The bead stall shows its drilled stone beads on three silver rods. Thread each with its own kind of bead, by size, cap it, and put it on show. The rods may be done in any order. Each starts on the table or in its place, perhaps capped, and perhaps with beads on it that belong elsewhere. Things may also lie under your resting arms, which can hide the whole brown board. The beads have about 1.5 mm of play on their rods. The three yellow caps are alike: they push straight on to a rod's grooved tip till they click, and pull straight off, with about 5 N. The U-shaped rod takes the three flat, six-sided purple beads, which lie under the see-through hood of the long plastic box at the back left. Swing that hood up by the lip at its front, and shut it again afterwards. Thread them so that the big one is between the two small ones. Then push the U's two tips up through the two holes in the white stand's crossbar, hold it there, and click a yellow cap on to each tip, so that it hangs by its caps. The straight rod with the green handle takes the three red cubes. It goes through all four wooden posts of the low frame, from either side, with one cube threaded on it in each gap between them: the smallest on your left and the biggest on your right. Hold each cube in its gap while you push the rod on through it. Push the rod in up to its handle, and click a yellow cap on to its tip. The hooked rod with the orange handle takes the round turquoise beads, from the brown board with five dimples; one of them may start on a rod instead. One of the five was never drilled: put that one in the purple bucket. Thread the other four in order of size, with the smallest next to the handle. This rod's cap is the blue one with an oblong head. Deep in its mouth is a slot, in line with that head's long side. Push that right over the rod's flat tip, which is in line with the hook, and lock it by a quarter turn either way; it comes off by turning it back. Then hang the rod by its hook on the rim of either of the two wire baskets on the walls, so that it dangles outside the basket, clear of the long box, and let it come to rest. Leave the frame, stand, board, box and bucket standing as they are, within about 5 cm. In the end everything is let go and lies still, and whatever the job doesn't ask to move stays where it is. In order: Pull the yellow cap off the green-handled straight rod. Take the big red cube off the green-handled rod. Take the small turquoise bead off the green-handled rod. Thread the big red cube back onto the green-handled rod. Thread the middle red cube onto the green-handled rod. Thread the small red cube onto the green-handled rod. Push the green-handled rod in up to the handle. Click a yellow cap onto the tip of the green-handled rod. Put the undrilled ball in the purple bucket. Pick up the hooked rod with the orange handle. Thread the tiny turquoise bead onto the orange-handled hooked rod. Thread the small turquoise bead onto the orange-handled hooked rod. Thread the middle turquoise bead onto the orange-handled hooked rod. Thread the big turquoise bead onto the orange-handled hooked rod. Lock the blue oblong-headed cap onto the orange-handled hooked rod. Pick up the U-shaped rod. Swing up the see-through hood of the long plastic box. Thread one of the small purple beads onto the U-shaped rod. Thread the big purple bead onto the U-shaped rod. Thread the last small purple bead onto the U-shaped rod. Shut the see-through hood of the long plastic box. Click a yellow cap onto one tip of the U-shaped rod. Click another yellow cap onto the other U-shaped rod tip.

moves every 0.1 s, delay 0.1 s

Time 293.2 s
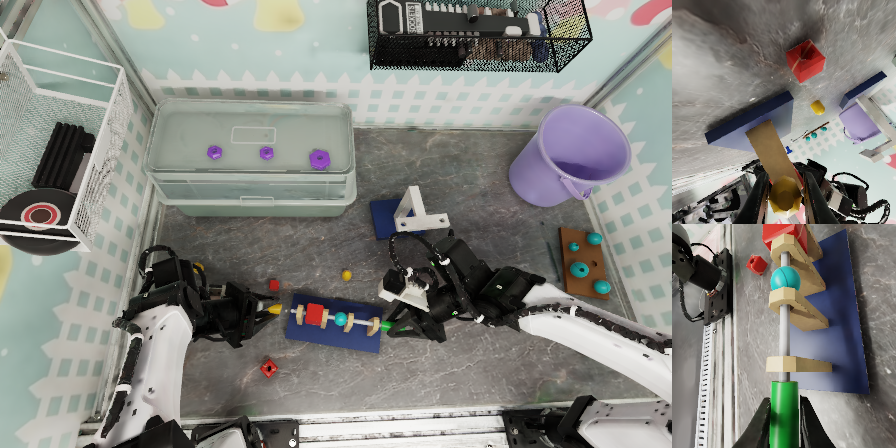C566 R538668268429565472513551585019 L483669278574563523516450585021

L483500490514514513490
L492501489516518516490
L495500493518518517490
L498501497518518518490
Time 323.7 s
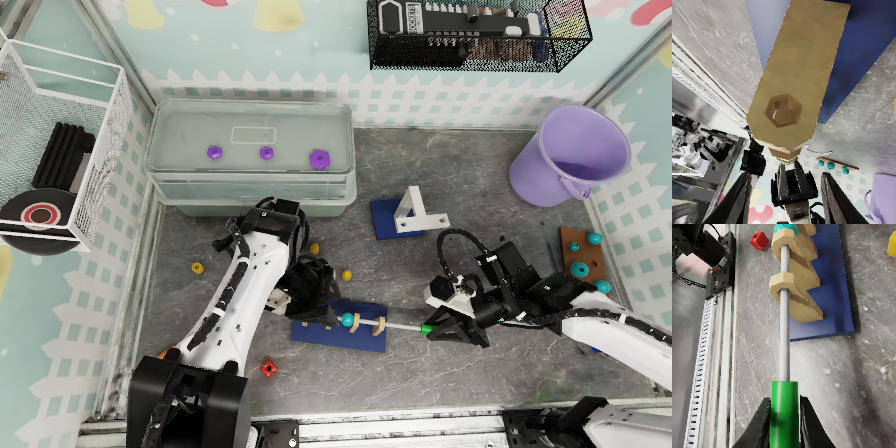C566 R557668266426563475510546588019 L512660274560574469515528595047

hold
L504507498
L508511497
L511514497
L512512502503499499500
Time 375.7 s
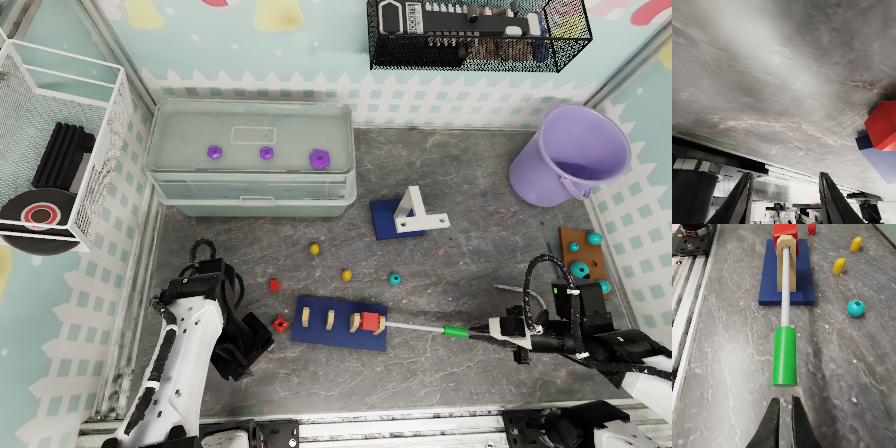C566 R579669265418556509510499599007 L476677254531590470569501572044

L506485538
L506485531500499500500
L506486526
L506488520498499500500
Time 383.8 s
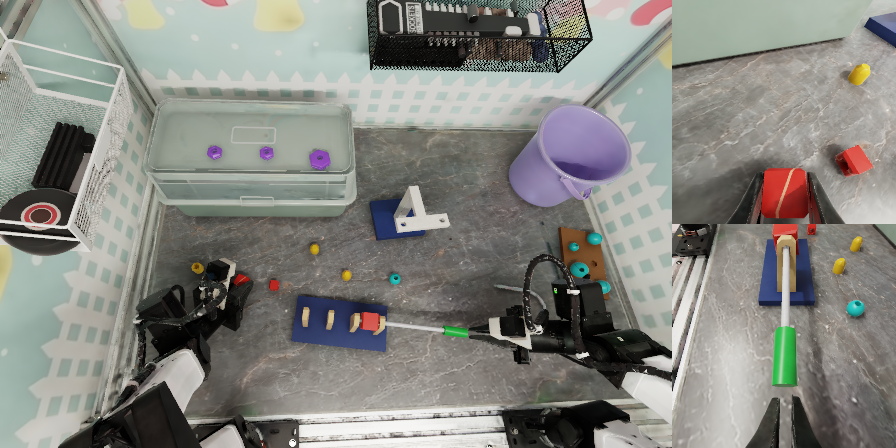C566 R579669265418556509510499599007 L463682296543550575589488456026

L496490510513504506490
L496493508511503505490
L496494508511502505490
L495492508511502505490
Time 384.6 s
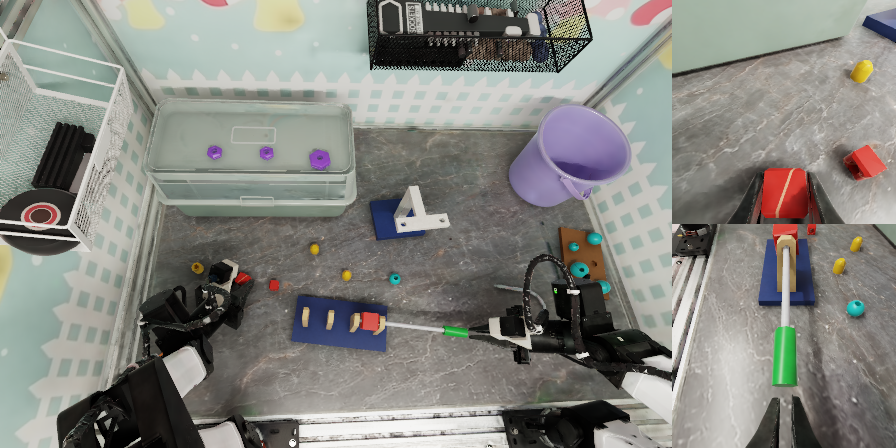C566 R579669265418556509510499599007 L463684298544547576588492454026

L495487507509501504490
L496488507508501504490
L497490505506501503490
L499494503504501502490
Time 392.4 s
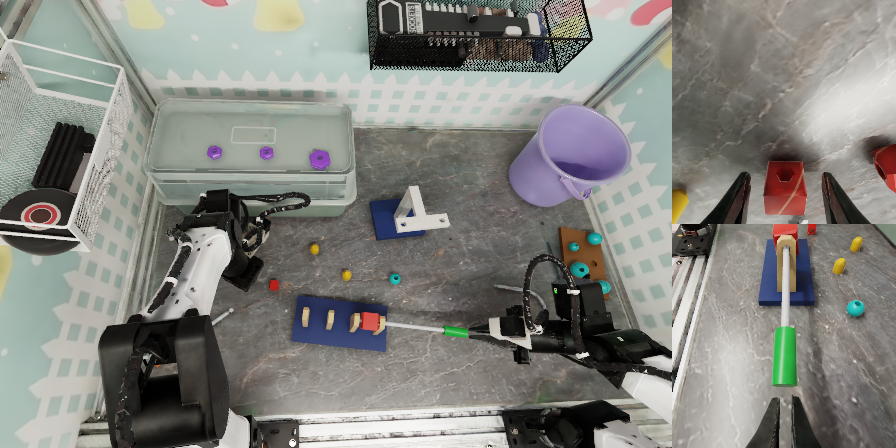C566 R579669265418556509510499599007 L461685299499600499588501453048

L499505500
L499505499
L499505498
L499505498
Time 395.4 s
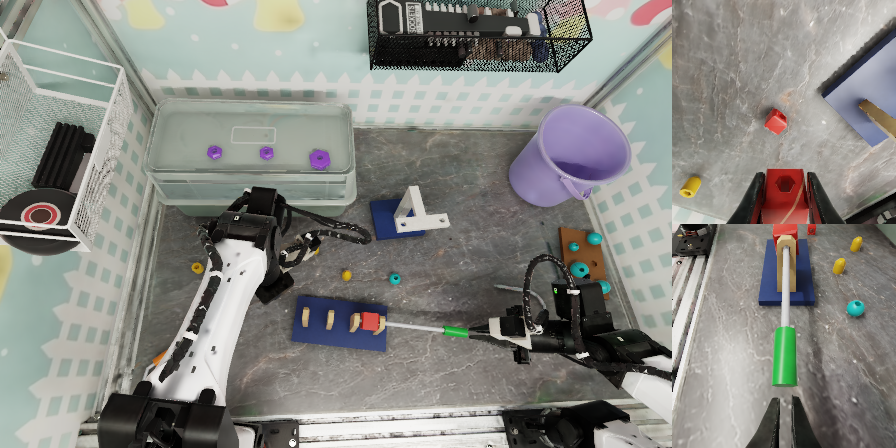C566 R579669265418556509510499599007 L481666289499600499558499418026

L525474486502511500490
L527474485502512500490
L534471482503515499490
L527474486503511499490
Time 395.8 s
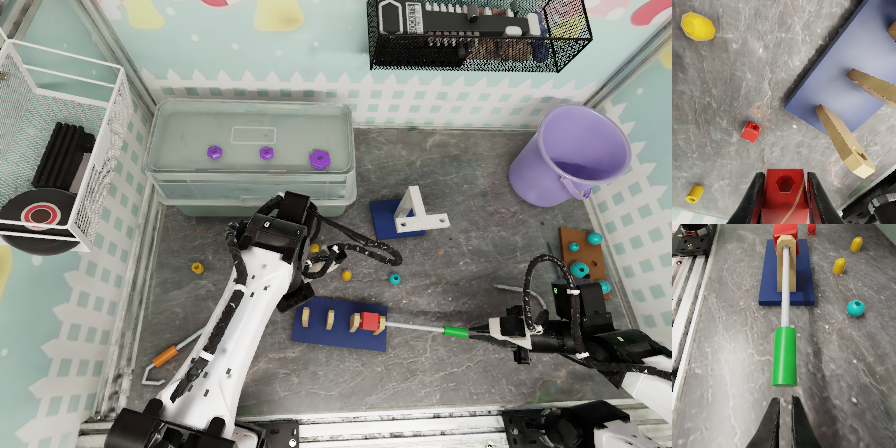C566 R579669265418556509510499599007 L491662285499600498545498411026

L526474486503511499490
L528475484502512499490
L532475483503514499490
L535477481502517499490
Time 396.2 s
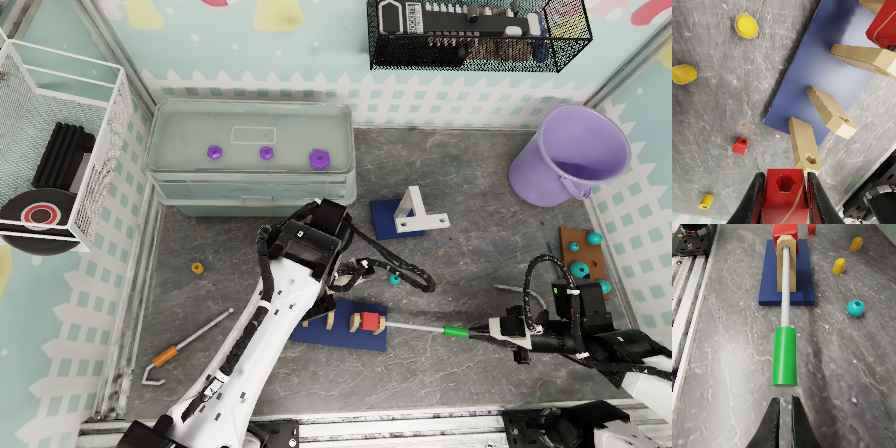C566 R579669265418556509510499599007 L501658281499600499531499405026

L531479482502517500490
L526482485502515500490
L522487487502516500490
L517492490501516500490
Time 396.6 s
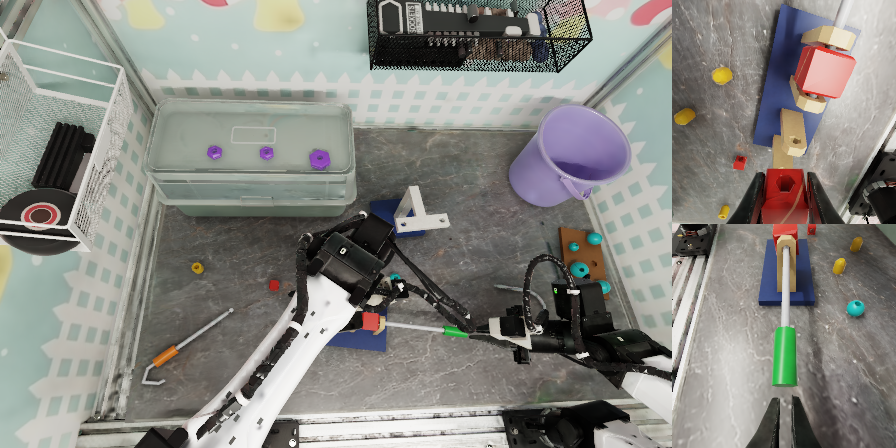C566 R579669265418556509510499599007 L512654275500600500513500401026

L514494493501516500490
L511494496501512500490
L508497498501509500490
L505499500501507500490
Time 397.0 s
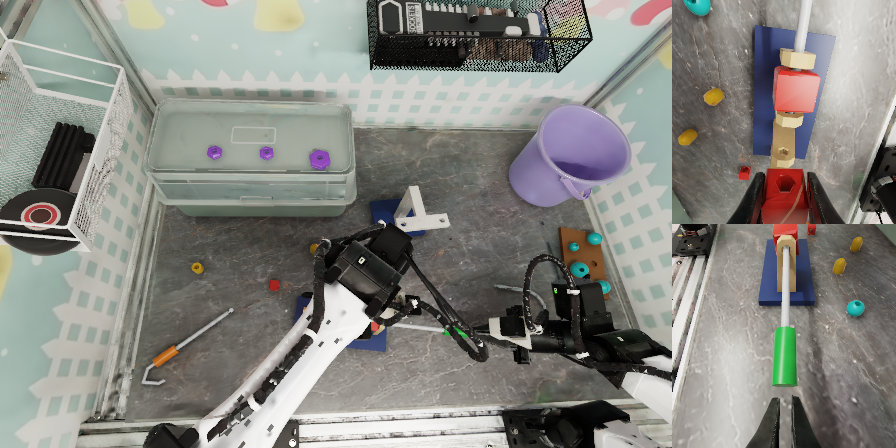C566 R579669265418556509510499599007 L516654273500600500499500400026

L504502501502506500490
L504504501502506499490
L504507500502507499490
L504506500502506500490
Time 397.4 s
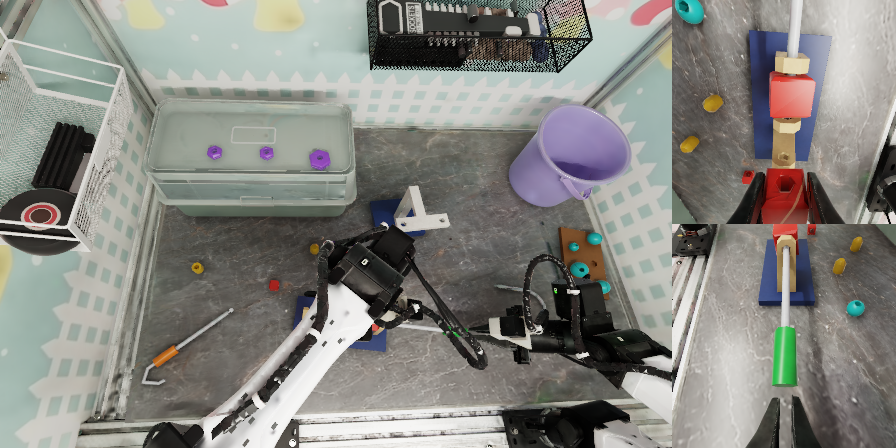C566 R579669265418556509510499599007 L516656273499600500494500400026

L504502501502505499490
L504498502502503499490
L502498501
L502498500
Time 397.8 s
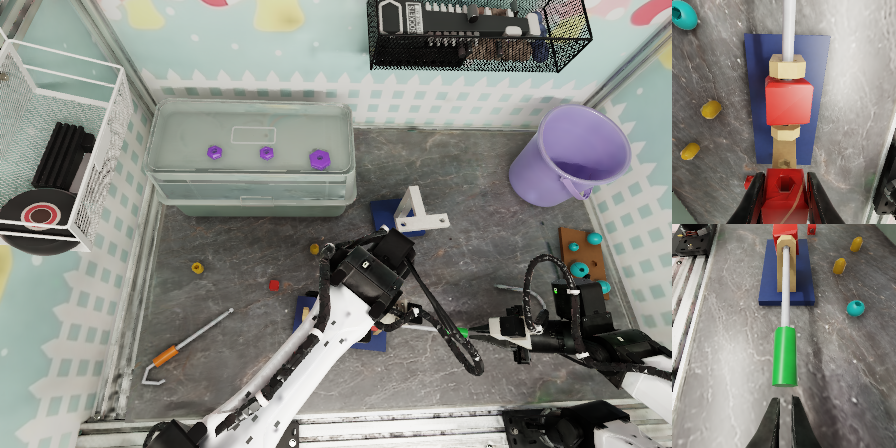C566 R579669265418556509510499599007 L517657272500600500491500400026

L502498500
L502498500
L501498501
L500498501
L500498501
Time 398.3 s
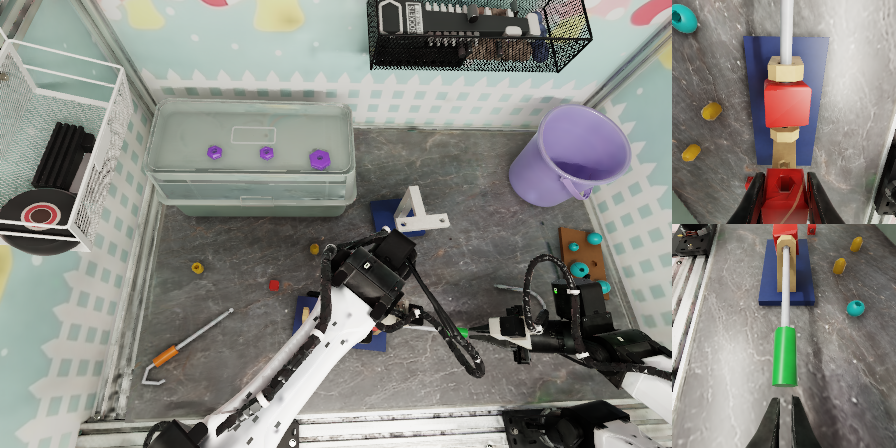C566 R579669265418556509510499599007 L517657272500600500490500401026

L500498501
L500498501
L500498501
L500498501
L500498501
L501498501
L501498501
hold
L501498501
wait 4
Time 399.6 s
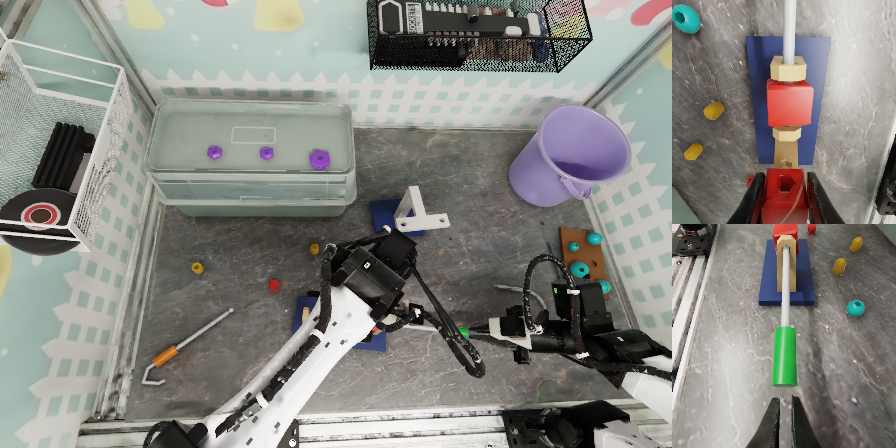C566 R579669265418556509510499599007 L517657273500600501490501401026

hold
L500509499
L501516499
L501522499
L500523498
L500521499
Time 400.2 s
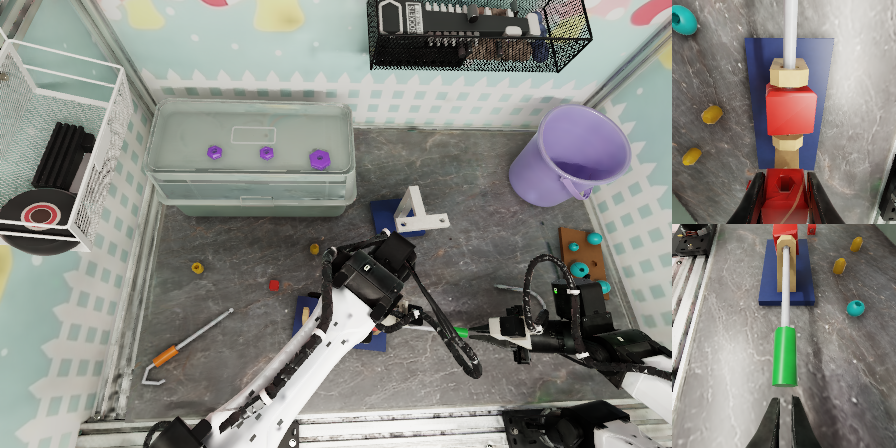C566 R579669265418556509510499599007 L518659273500600501489501401026

L500519499
L500516499
L499515499
L499516498
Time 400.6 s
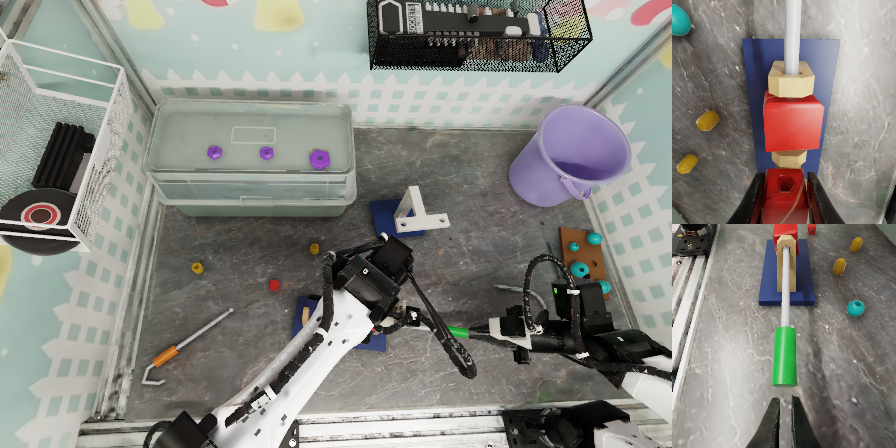C566 R579669265418556509510499599007 L518663273501600502489503401026

L498518497
L497518497
L498515497
L498513497
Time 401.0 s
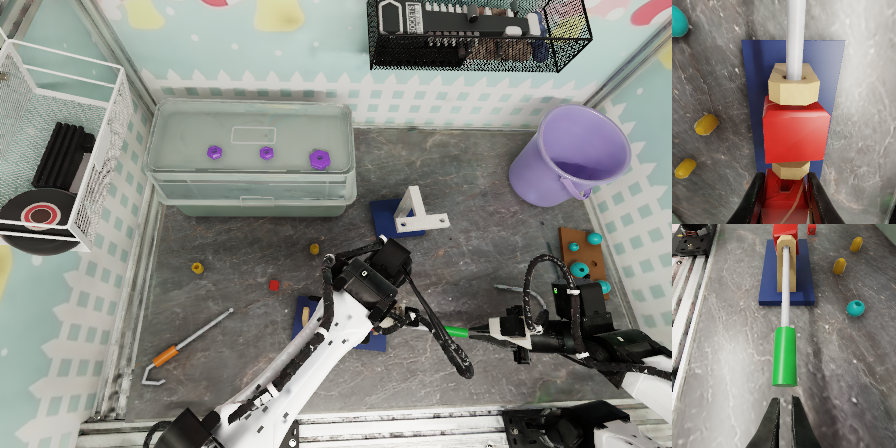C566 R579669265418556509510499599007 L518665273501600503489503401026

L498511497
L497511496498499502490
L497511496497499502490
L497510496497500502490
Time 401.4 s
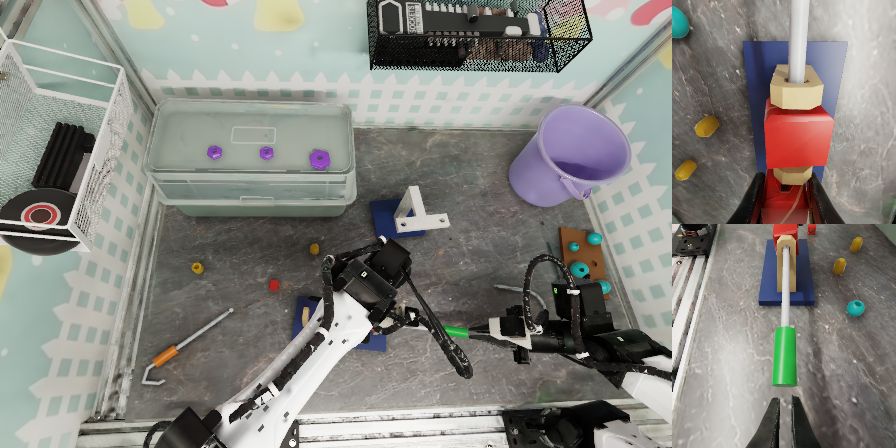C566 R579669265418556509510499599007 L518666274502600504489504401026

L498506498
L499503499
hold
hold
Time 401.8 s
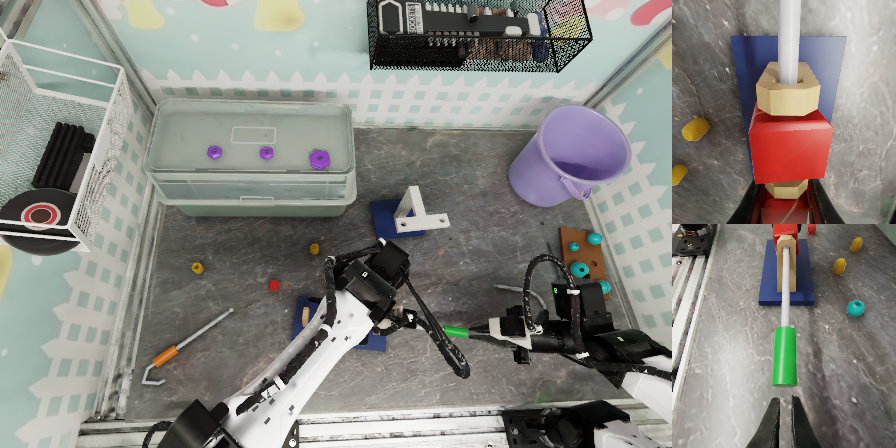C566 R579669265418556509510499599007 L518668273500600501489501401026

R496500501
R492501501
R490500502
R491500503
R493500504
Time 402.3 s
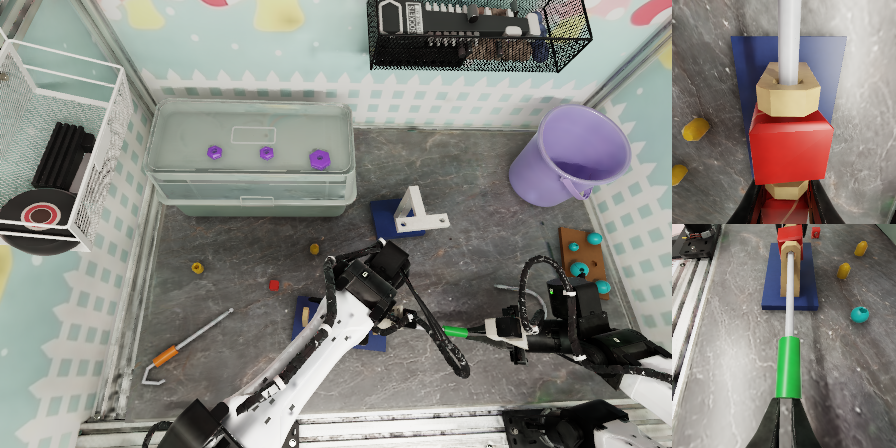C566 R577669265418556508509499600007 L518668273500600501489501401026

R491498503
R489497503
R488496503
R489496503502499502500
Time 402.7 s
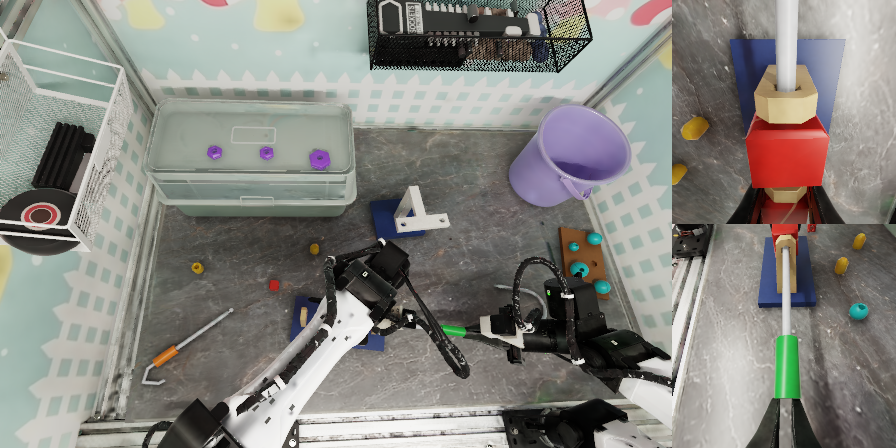C566 R576669266419559509512501599007 L517668273499600501489501401026

R491495502503499503500 L503500500
R493495502503499503500 L504500500
R493495502504498504500 L504499500
R493494502504498504500 L504499500
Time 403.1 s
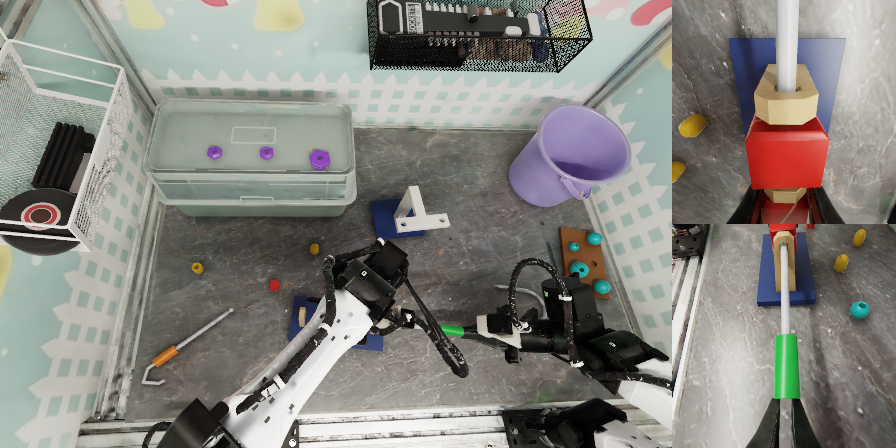C566 R575670266420560509513501599007 L517668273498600501490501401026

R493494502504498504500 L504500500
R493494502504498504500 L504500500
R493495502504498504500 L504499500
R495496501502498503500 L503500500
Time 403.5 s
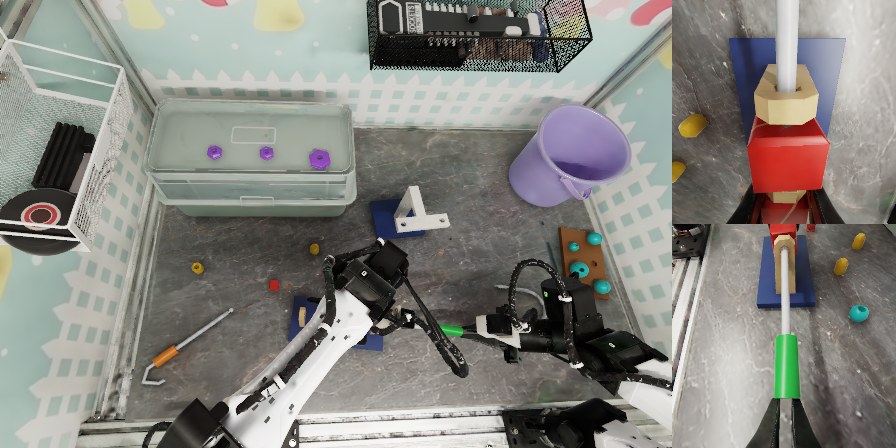C566 R575669266420559510512500599007 L517668273498600501490501401026

R497498500 L503499500
R498499500 L503499499
L502500499
L502500499
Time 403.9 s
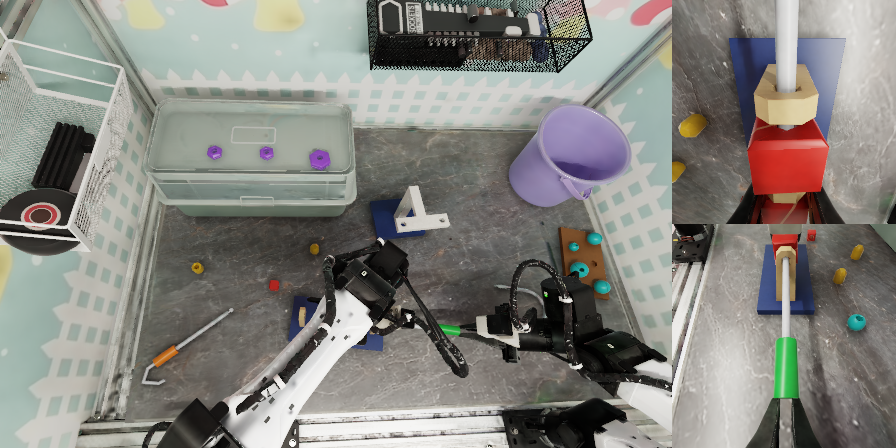C566 R573668266418556510510498599007 L517668273498600501490501401026

L502500499
L502500499
L502499499
L501500499
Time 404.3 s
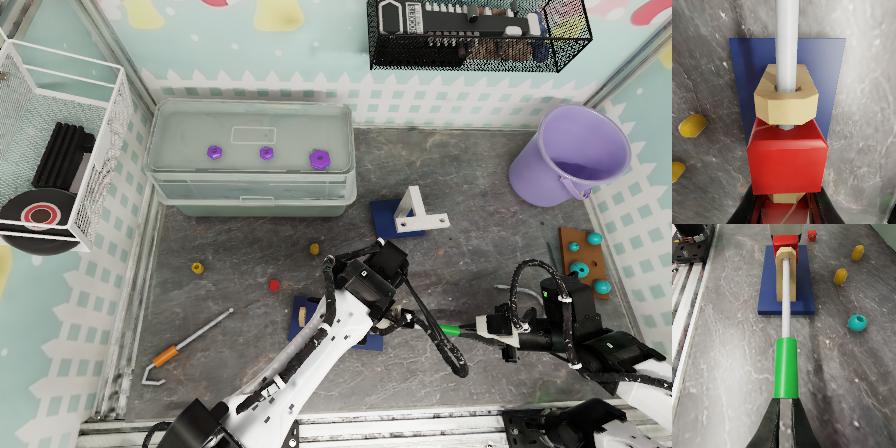C566 R573668266418556509510498599007 L517668273498600501490501401026

L500500500
L499493499
L499486499
L499480500
L500474500
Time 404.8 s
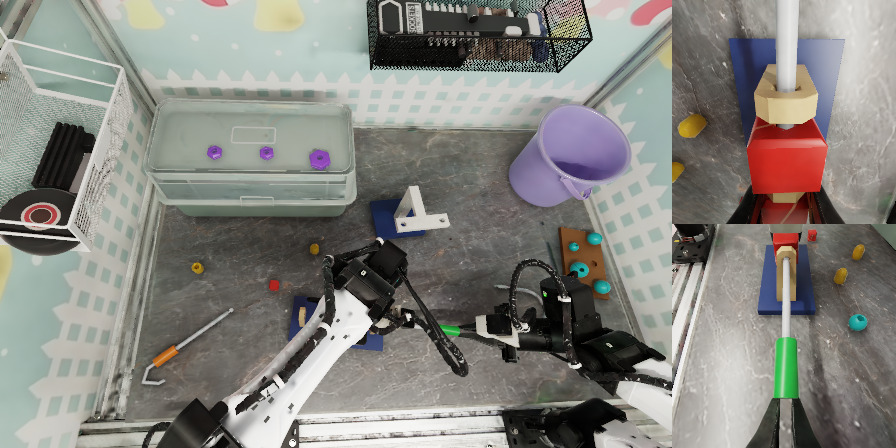C566 R573668266418556509510499599007 L517668273499600500490500401026

L500467501
L500461501
L500461501503500498490
L500462504505500497490
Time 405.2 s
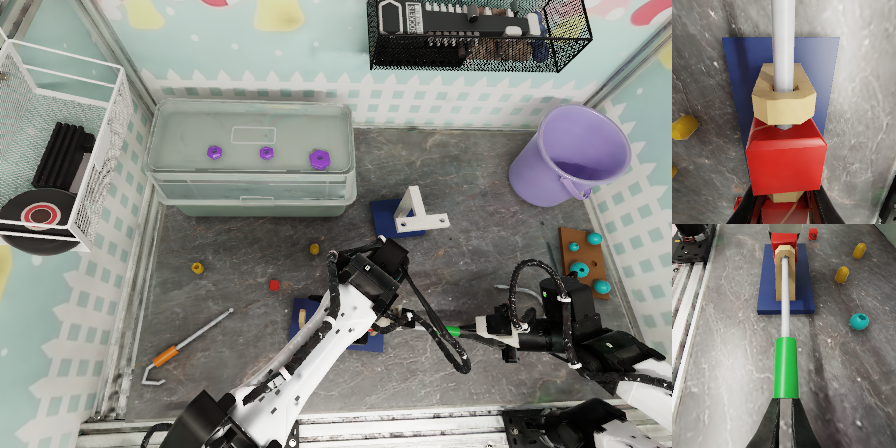C566 R573668266418557509510499599007 L516668271497600495490495401026

L500463506507500497490
L501463508508500497490
L501464509509500497490
L501464509509500497490
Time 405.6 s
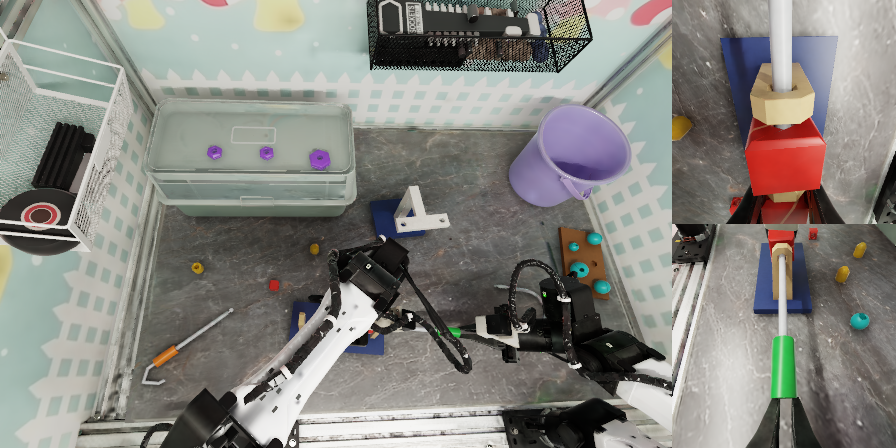C566 R573668266418557509510500599007 L516667270497600493490493401026

L501466509509500496490
L500471508508500496490
L499476507508500497490
L497484504505500499490
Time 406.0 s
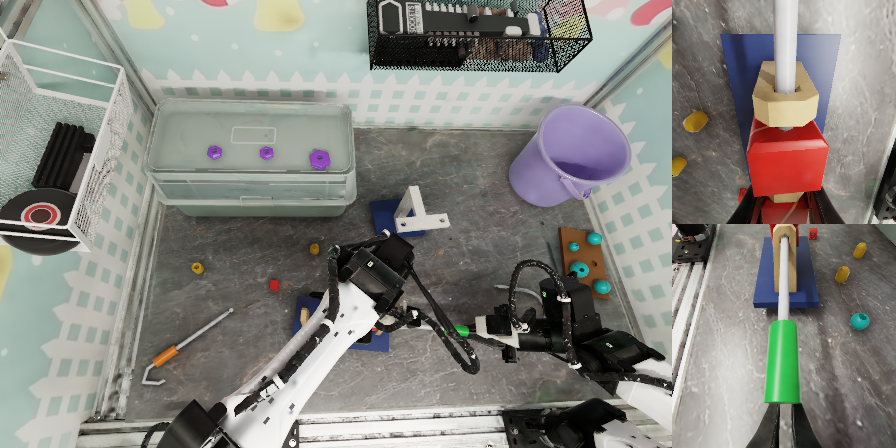C566 R573668266418557509510499599007 L518662272500600497490497401026

L495493502
L494501502
L495504502
L499504504
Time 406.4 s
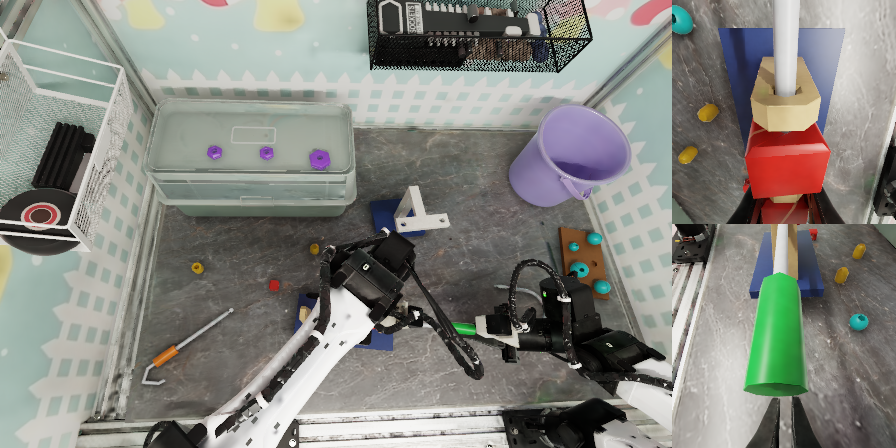C566 R573668266418557509510499599007 L517658271500600499490499401026

L502504504
L503503505
L503503504
L503503503
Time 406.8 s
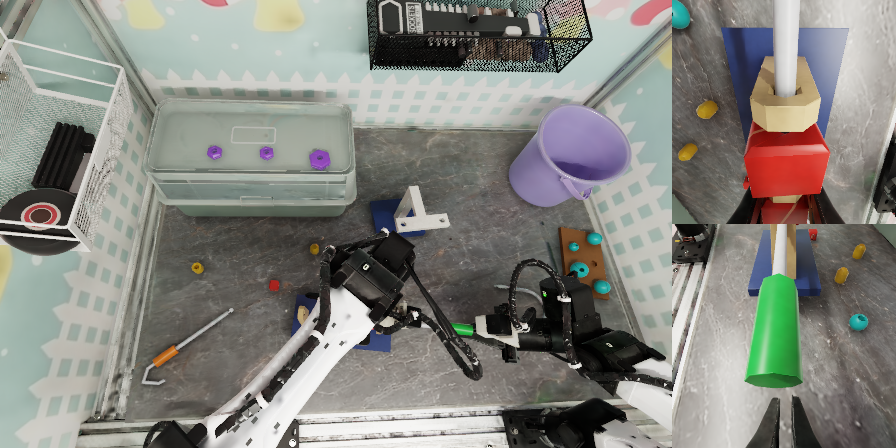C566 R573668266418557509510499599007 L516658272499600500489500401026

L502503502
L501503500
L500503500
L500503499
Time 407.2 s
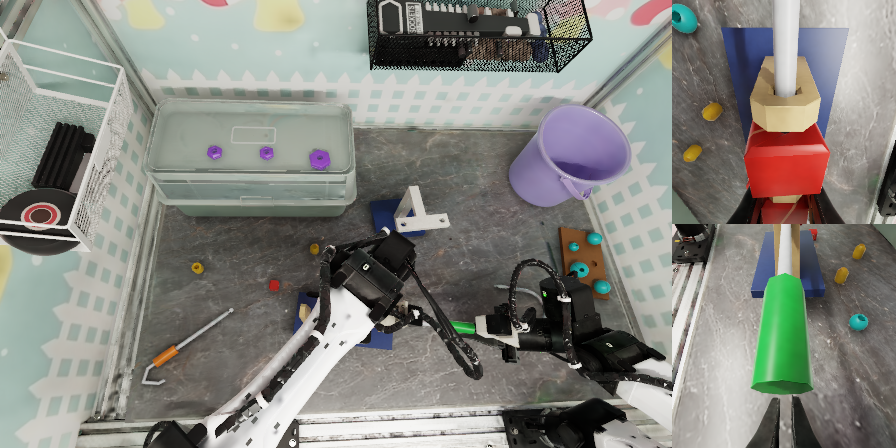C566 R573668266418557509510499599007 L517658273500600501489501401026

L500503499
R505500500 L499506500
R509500500 L499509500500499500490
R511500498 L499511500
R512501496 L498513500
R508501494 L497511500
R504501494 L497511500
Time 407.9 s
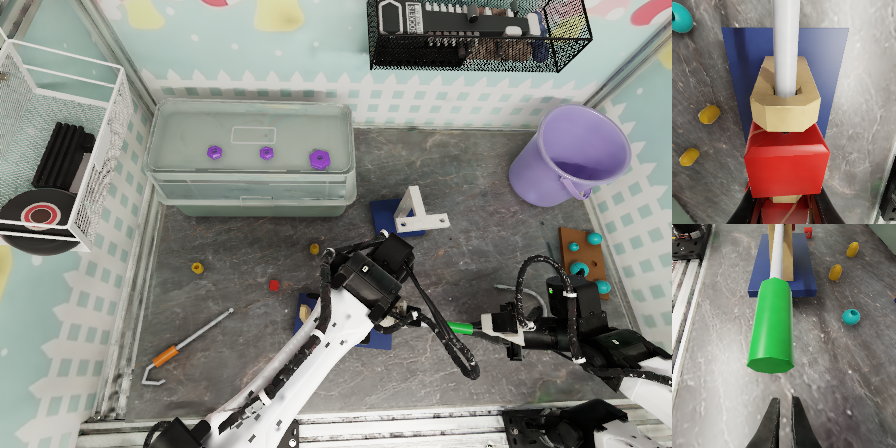C566 R576668267419557511511498599007 L517660272500600501489501401026

R501501494 L497511501
R501501495 L497511501
R501501496 L497510501
R501501496 L497510501
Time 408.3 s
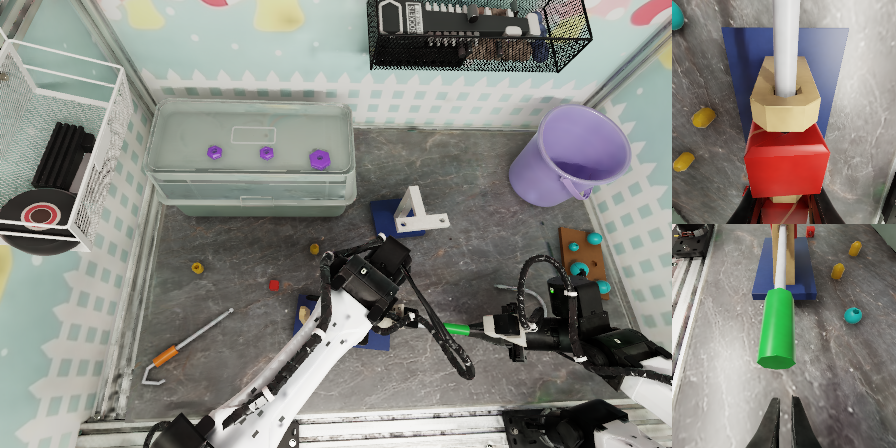C566 R577668267418557510510497599007 L517663272500600501489501401026

R501501497 L497509501
R500501498 L497509501
L498508501
L499507500
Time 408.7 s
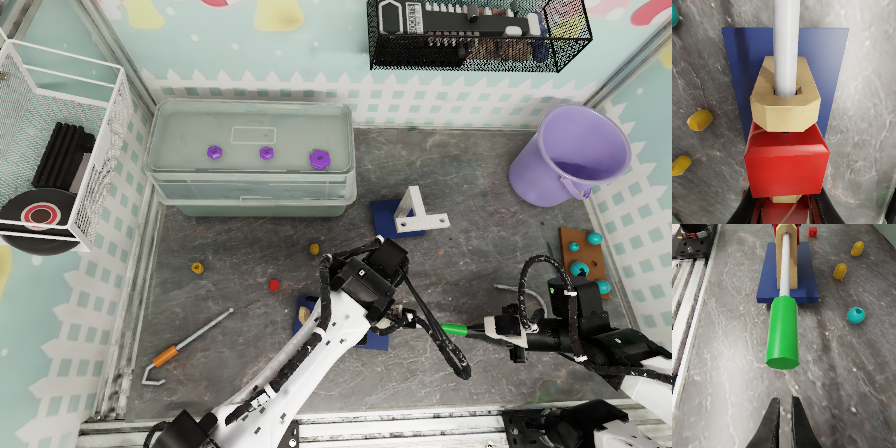C566 R577668266418557509510499600007 L516665272500600501489501401026

L500506500
L501506499
L501507499
L501507499
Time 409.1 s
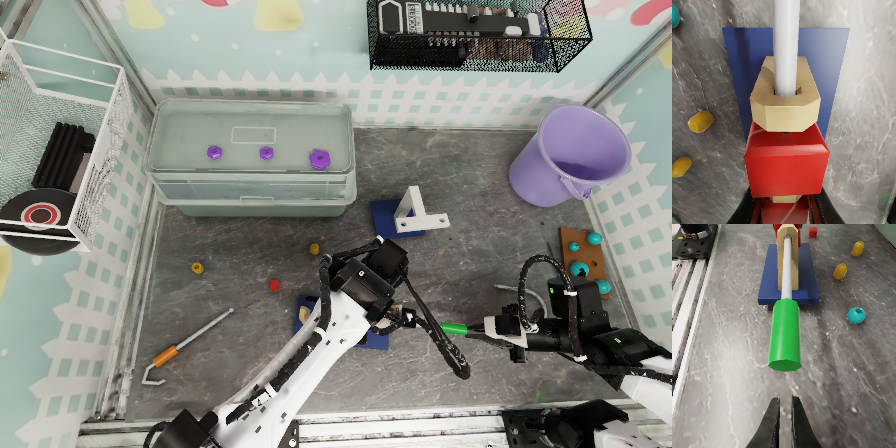C566 R577668266418557509510499600007 L517665273500600502489502401026

L501508499
L502509499
L502509498
L502509498
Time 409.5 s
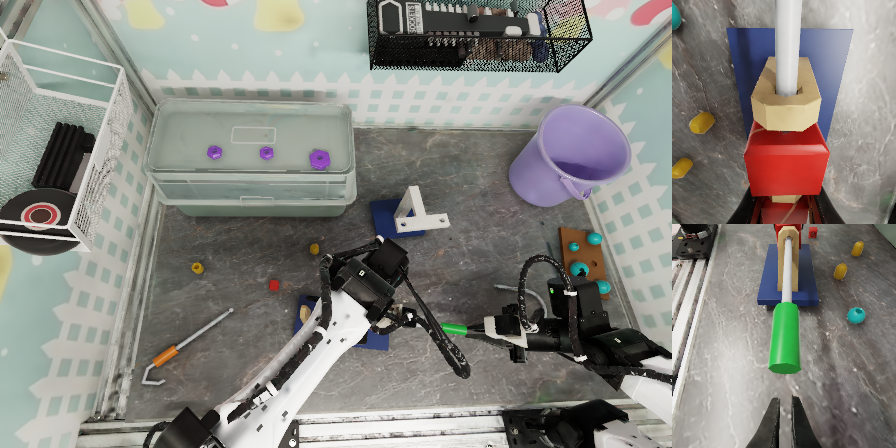C566 R577668266418557509510499600007 L517666273501600502489502401026

L502509497
L503509498
L502509498
L501508498
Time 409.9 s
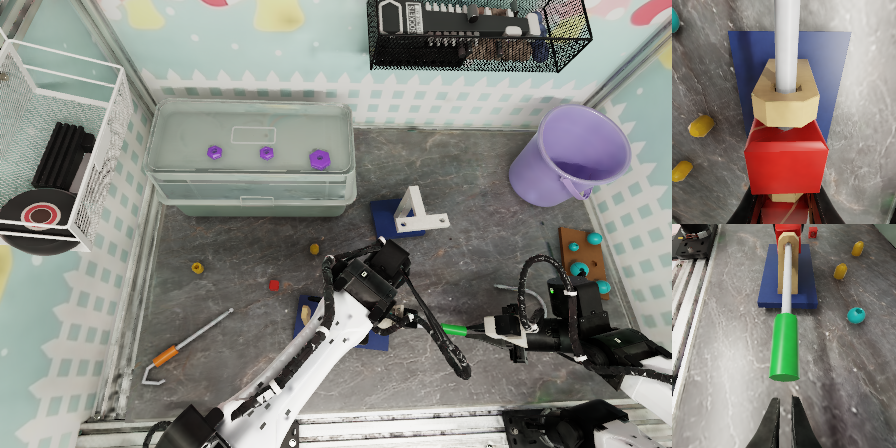C566 R577668266418557509510499600007 L518667273501600502489502401026

L500507498
L500506498
L500506498
L500506498
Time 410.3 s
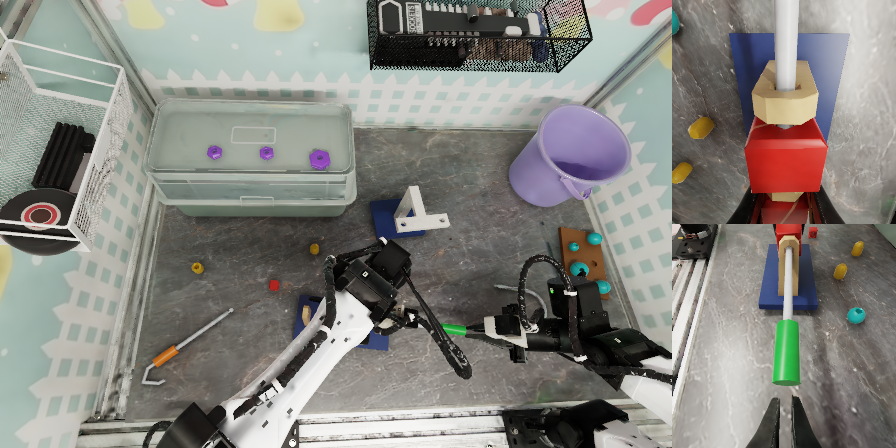C566 R577668266418557509510499600007 L518667273501600502489502401026

L499505497
L498504497
L498502497
L498501498
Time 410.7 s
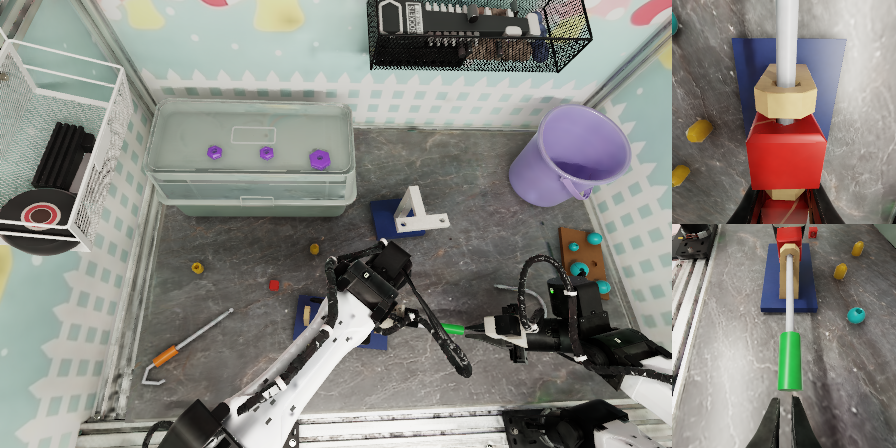C566 R577668266418557509510499600007 L519668273501600502490502401026

L498501498
L498501498
L498501498
L498501498
L498501498
L498501498
L498502498
L498503498
L498504498
L498505498
L498505498
L498505498
L498505498
L498505498
L498505498
L498505498
L499504498
L498504498
L498504498
L498504498
L500503499
L500502499
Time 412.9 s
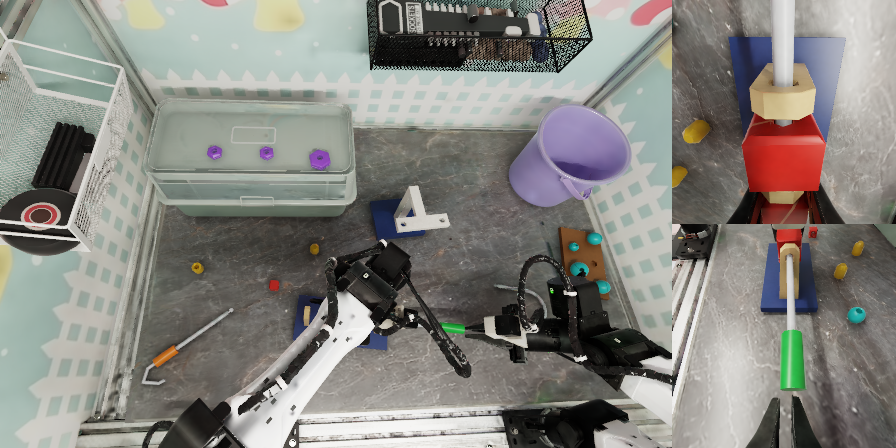C566 R577668266418557509510499600007 L518669273501600502490502401026

L499502499
L499502499
L499502499
L499501499
L499501499
L499501499
L499501499
hold
hold
L499501499
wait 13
R497501502
R493503504
R489502505 L499501500
R487499505 L499500501
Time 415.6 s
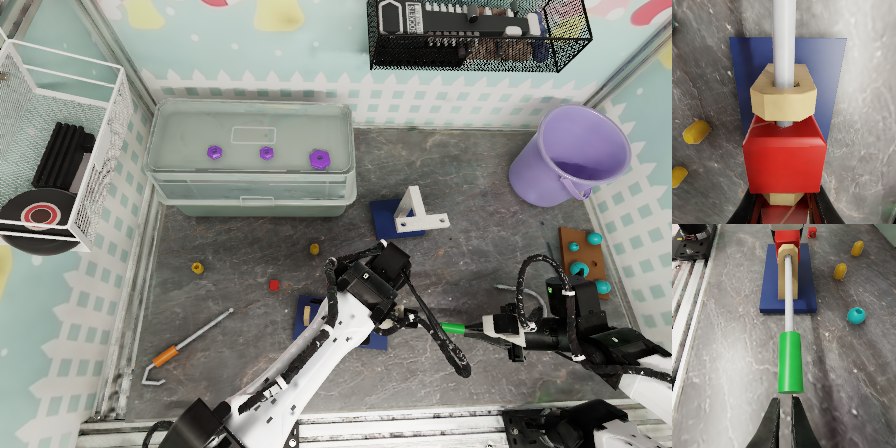C566 R576669266418556508510500600007 L518669273501600502490502401026

R486496506
R482493506503500502500
R485492505504500503500
R486491506503500503500 L503500500
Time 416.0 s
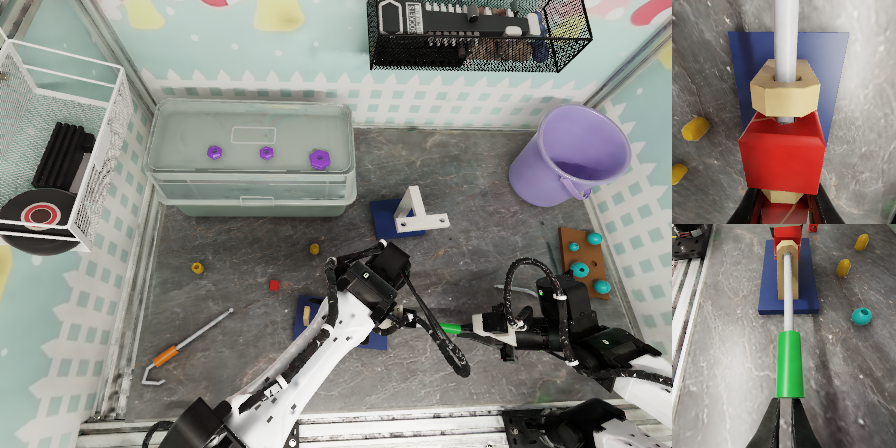C566 R573670266420559508511501599007 L518669273499600502490502400026

R486490506504500503500 L503500500
R484488506505498503500 L504500500
R483488506505498504500 L504500500
R484487507505498504500 L504500500
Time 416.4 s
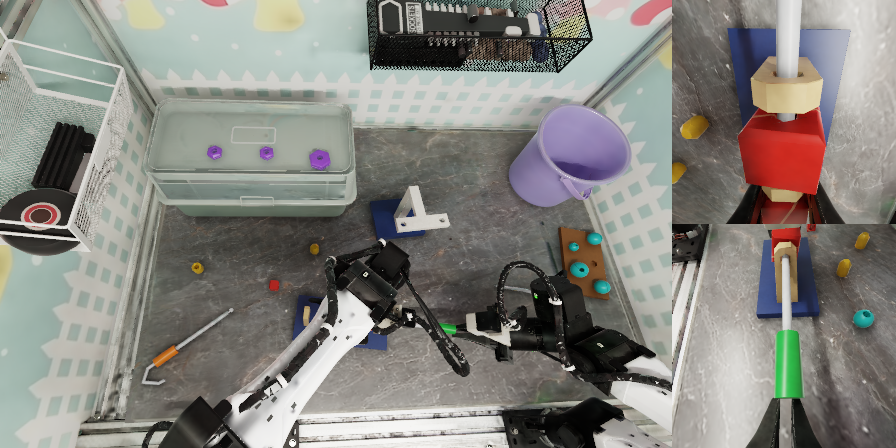C566 R571670266420560509513502599007 L517669273499600502491502400026

R482486507505498504500 L504500500
R484486507505498504500 L504500500
R487485507505498504500 L504500500
R489484508506497505500 L504500500
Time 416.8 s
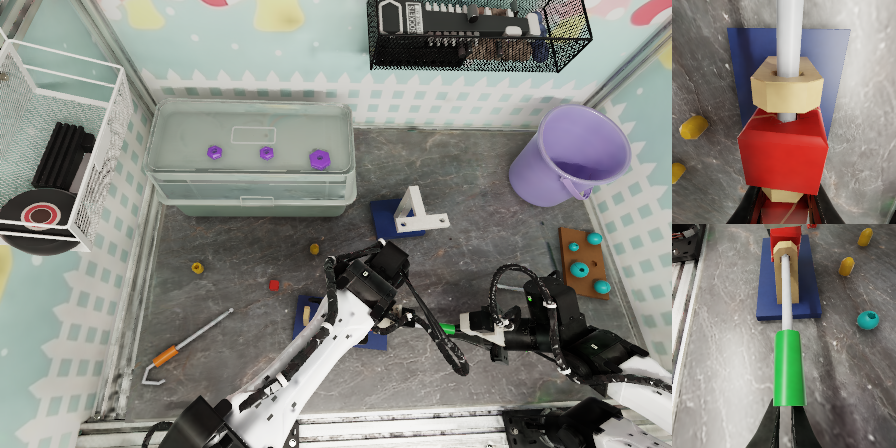C566 R569671266421561509513503599007 L517669273499600502491502400026

R489483508507497506500 L504500500
R489483508507497506500 L504500500
R489483507507497506500 L504500500
R490483507507497506500 L503500500
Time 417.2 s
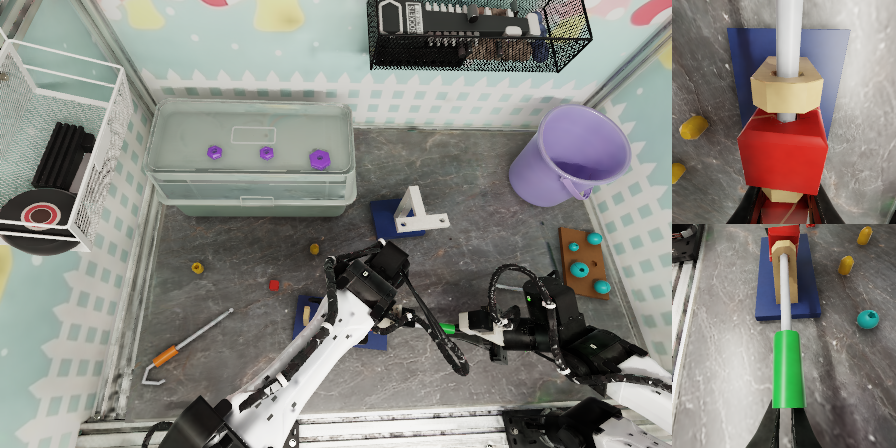C566 R569671266421561509514504599007 L517669273499600502491501400026

R490483507507497506500 L503500500
R490483507507496505500
R490483506507496505500
R490483507507496506500
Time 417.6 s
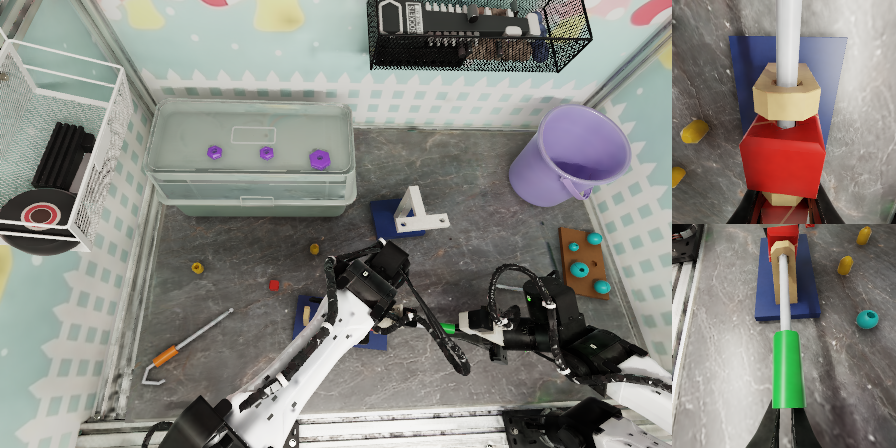C566 R569671266421561509514504599007 L518669273501600501491501400026

R490483507507496506500
R490483506507496505500
R494483507507497505500
R499484507507497505500
R499484507507497505500
R502484505506497505500 L498499501
R503485503505497505500 L498499501
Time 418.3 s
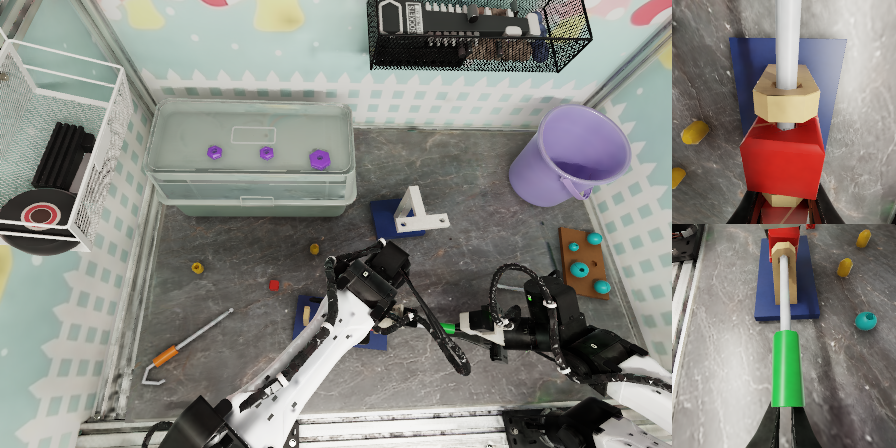C566 R569671267421561509513502599007 L518669273501600501490501400026

R505486502504497504500 L498498501
R506488500503498503500 L498498501
R508490499502498503500 L498498501
R508491499502499502500 L498498501
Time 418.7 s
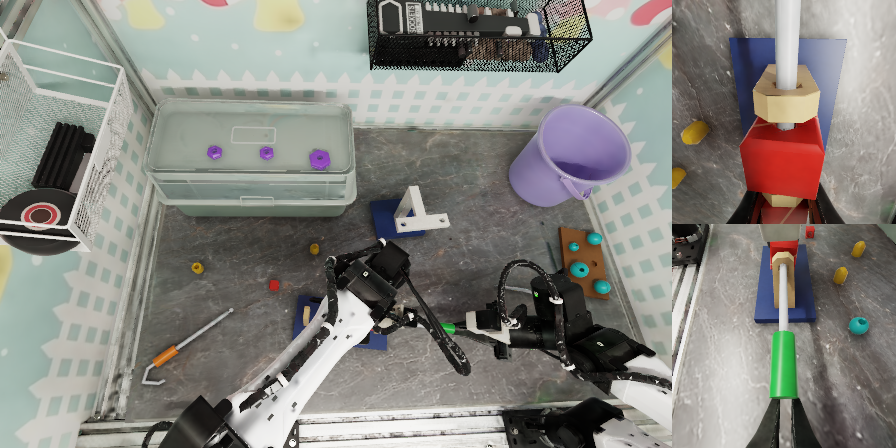C566 R570668268419558510512500599007 L518669273501600501490501400026

R507495498 L498498501
R505500496 L498498501
R505501496 L498498501
R505502497 L498498501
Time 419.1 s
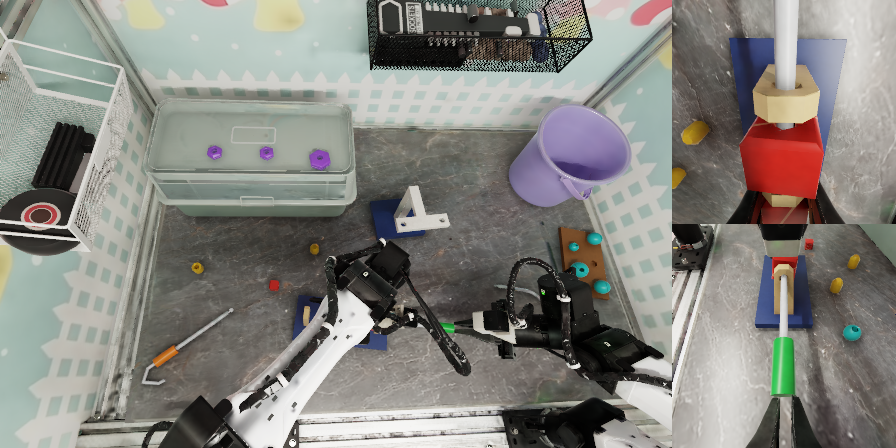C566 R571666268417555510510498599007 L518669273501600501490501400026

R504501498 L498498501
R503501499 L498498501
L498498501
L498498501
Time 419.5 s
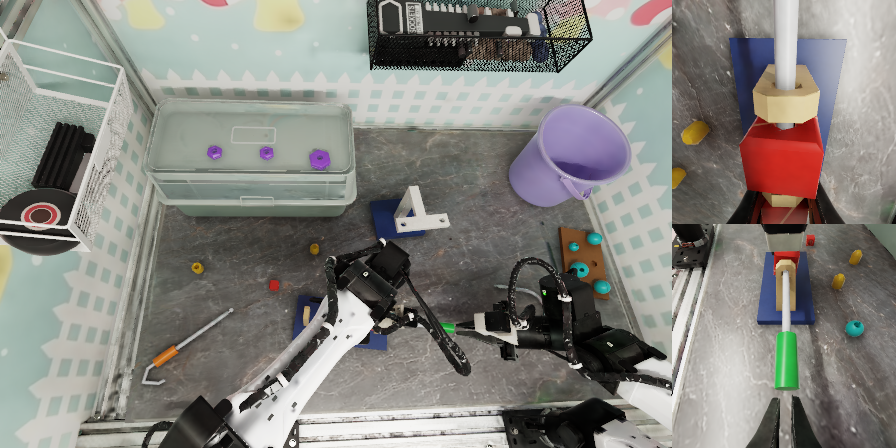C566 R572666267418556509511499599007 L518669273501600501490501400026

L498498501
L498498501
L498498501
L498498501
L498498501
L498498501
L498498501
L498498501
L498498501500500501514
L498498501500500501513
